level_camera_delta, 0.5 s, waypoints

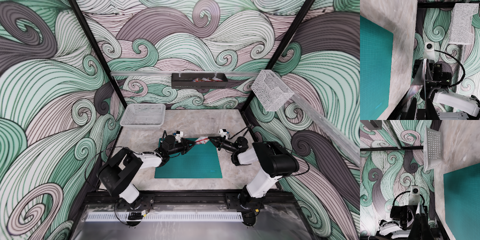R 198 649 390, -89 1 45, 0 100 -3, 1. L 90 639 344, 92 20 35, 18 -98 8, 11. Camera 800, 0 76 65, 100 0 0

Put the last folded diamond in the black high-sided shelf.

R511478514500507500499 L456501484500500500501
